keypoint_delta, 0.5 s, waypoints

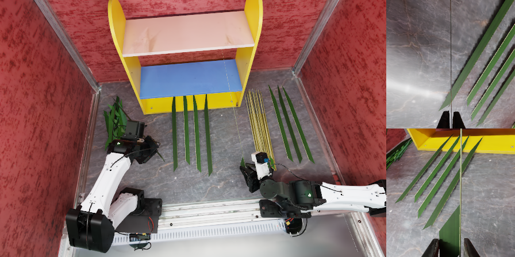R 182 816 274, -52 45 73, 85 21 48, 21. L -184 853 365, 27 90 35, 72 -43 54, 2. Camera 968, -2 88 48, 100 2 0

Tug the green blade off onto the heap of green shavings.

R529508542607524546577513509 L403504553493521435492511450
